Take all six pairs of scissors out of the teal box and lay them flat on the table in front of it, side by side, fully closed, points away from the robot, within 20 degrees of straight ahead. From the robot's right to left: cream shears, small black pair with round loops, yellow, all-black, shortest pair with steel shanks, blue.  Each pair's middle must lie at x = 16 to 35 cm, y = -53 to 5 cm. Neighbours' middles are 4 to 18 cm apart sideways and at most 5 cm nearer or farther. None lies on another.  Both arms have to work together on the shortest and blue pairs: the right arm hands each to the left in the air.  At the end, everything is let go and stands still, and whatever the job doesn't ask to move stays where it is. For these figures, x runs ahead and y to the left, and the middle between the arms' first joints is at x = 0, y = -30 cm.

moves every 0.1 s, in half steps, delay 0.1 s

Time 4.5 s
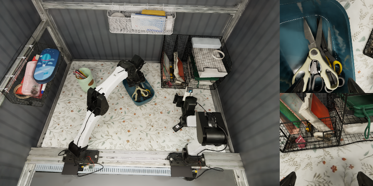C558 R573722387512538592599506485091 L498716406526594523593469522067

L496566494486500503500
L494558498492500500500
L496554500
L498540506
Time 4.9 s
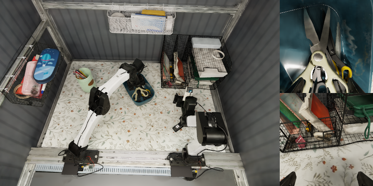C558 R573722387512538592599506485091 L497727404523596516593473524066

L503518512506500496500
L503498514508500496500
L504496510506500496500
L502494506
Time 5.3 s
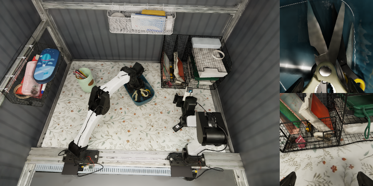C558 R573722387512538592599506485091 L497734405523596515593474525066

L502496504
L502498504
L500498502
L500498500
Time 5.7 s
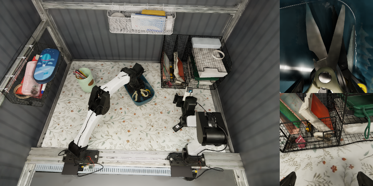C558 R573722387512538592599506485091 L497736406524596516593473524066

L500498498
L498500498
hold
hold
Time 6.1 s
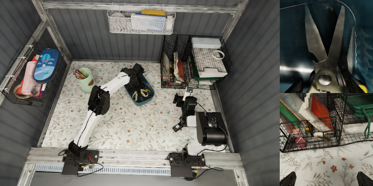C558 R573722387512538592599506485091 L497736406524596517593472524066

hold
hold
hold
hold
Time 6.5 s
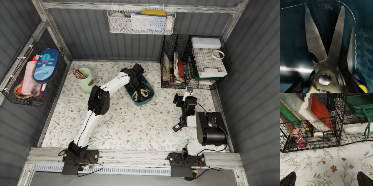C558 R573722387512538592599506485091 L497736406524595518593472524066

hold
hold
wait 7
L500500498500500500494
L500500498500500500494
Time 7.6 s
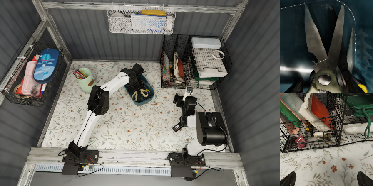C558 R573722387512538592599506485091 L497736406525595517593471524065

L498500498500500502488
L494498498498500502488
L494500498498500504488
L496500498500500504488
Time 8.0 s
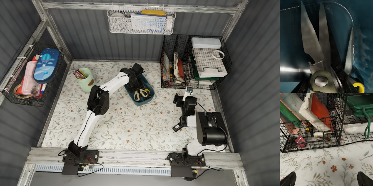C558 R573722387512538592599506485091 L497736406527595518592470524052

L498502498500500504488
L500504496500500502488
L502504498500500502488
L502504498500500502494
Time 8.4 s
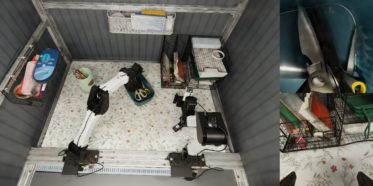C558 R573722387512538592599506485091 L497736406526595517592470525042

L502504498500500502494
L502498498500500502494
L502492500500500502504
L502474500
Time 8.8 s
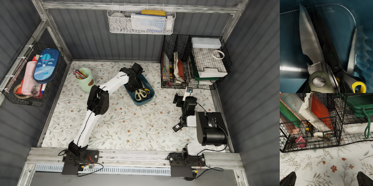C558 R573722387512538592599506485091 L496736406525595517592471525042

L502456502
L505430512506500496500
L503414516508498494500
L503404514511498489500
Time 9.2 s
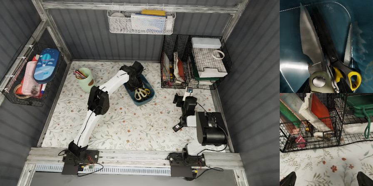C558 R573722387512538592599506485091 L496730405524596516593473524041

L503396512515498487500
L500408508515498487500
L503398512517498485500
L507402514519498485500
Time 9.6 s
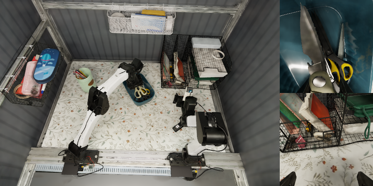C558 R573722387512538592599506485091 L496724405525595517593472524041

L507418516517498485500
L507432516515498487500
L507440516513498487500
L507442516513498487500
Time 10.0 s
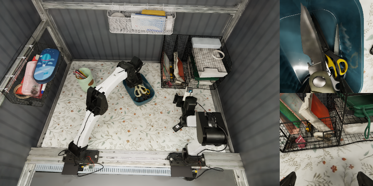C558 R573722387512538592599506485091 L496720405526595519592470523041

L507442516513498487500
L507446516513498489500
L507460514510500492500
L504482510506500494500
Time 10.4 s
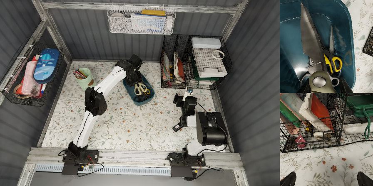C558 R573722387512538592599506485091 L497714406529593523591466522041

L502498508
L502502506
L500504502
L502504500
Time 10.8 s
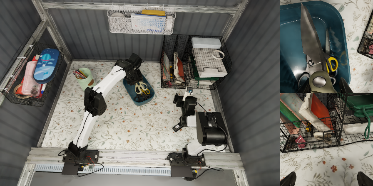C558 R573722387512538592599506485091 L497712407530592525591464521041

L502504500
L502504500
L500504500
L500504500
L500504500
L500504500
L500504500
L500504500
L500504500
L500504500
L500504500
L500504500
R500496492494500500500 L505504488500502502500
R501492484488498501500 L511504475500504504500
R502482464474496501500 L523502445498510510500
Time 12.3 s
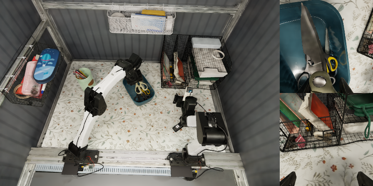C558 R573722387512540591599506485091 L497713406531592525591464521041

R502474452462494502500 L538488414501514514500
R503476438448492501500 L551470389505520514500
R500494424434490501500 L550462379507520516500
R499518406418488502500 L544464382507520516500
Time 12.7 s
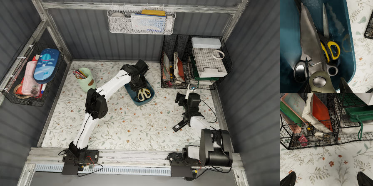C558 R574712382510548587599505486091 L505715393527594519595470513041

R497530394410486502500 L539476388507516520500
R496530388406484503500 L532494382505516524500
R494524384406484505500 L530504376503516526500
R494522388412486504500 L528508372503516528500
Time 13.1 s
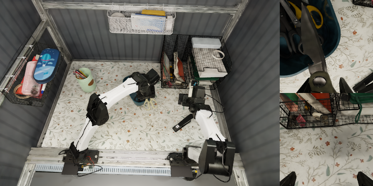C558 R575709373507575566599500490091 L516713374523595518597476500041

R495524392416486506500 L528504374503516526500
R493524404430488505500 L526504379503516528500
R494516420444490505500 L526506383503516528500
R493510440462494504500 L523524401505514526500
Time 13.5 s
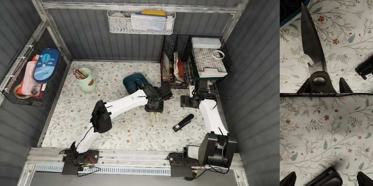C558 R576709363503592538600499495091 L525712352518597517598485486041

R494506458476496503500 L512554415503510530500
R497504470484498503500 L492586450501504530500
R497502480490498502500 L485600483501500524500
R497500484492498502500 L478606505503496518500
